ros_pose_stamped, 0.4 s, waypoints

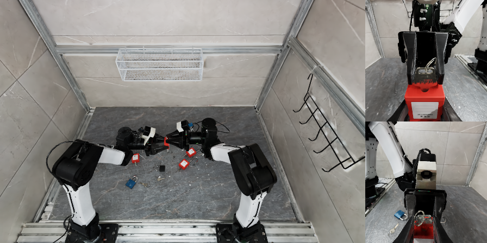R 334 -3 228, -3 100 -1, 100 3 4, 22. L 335 13 186, 0 -100 0, -100 0 0, 38. Camera -120 -65 880, 65 0 -76, 0 -100 0
right_pose: {position: {x: 0.3342, y: -0.0032, z: 0.2278}, orientation: {x: -0.486, y: -0.520, z: -0.500, w: 0.494}}
right_gripper: {position: 0.0221}
left_pose: {position: {x: 0.3347, y: 0.0135, z: 0.1863}, orientation: {x: 0.500, y: -0.500, z: 0.501, w: 0.499}}
left_gripper: {position: 0.0380}

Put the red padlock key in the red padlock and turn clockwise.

right_pose: {position: {x: 0.3318, y: -0.0041, z: 0.2274}, orientation: {x: -0.545, y: -0.455, z: -0.551, w: 0.439}}
right_gripper: {position: 0.0122}
left_pose: {position: {x: 0.3335, y: 0.0133, z: 0.1855}, orientation: {x: 0.552, y: -0.437, z: 0.554, w: 0.444}}
left_gripper: {position: 0.0000}
